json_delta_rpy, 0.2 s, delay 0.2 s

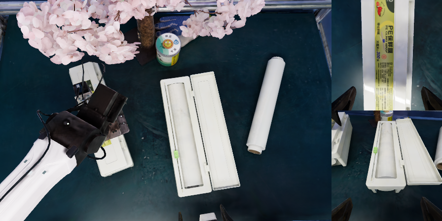R 91 -82 119, 87 11 -48, 13 -99 1, 96. L 320 172 117, 34 13 -93, 34 -94 -1, 96. Camera 151 3 769, 30 -1 -95, -3 -100 0

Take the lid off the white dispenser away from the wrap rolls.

{"right": {"position": {"x": -0.1, "y": 0.3, "z": -0.1}, "grip": 1.00}, "left": {"position": {"x": 1.1, "y": -0.2, "z": -5.9}, "rotation": {"roll": -0.1, "pitch": -0.2, "yaw": 0.0}, "grip": 1.00}}
